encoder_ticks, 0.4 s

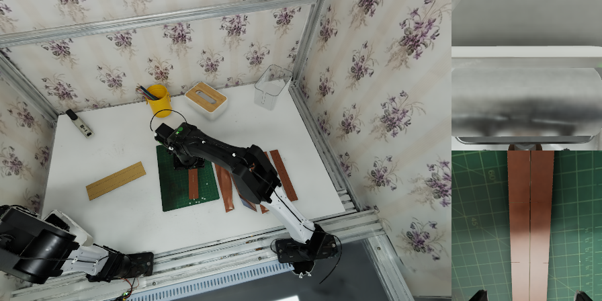R joints 50 139 124 -70 5 50, 324 68 62, 14 0 -99, 1 -100 0, 57. L joints 63 86 42 -38 1 11, 117 524 26, 8 11 -99, 78 -62 -1, 44. Camera -96 -36 877, 50 -3 -86, -9 -100 -1
2618,3633,3463,1247,2108,2613,57,2761,3026,2523,1616,2062,2175,44

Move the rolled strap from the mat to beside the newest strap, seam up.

2618,3639,3367,1345,2107,2613,58,2763,3025,2529,1602,2066,2177,46
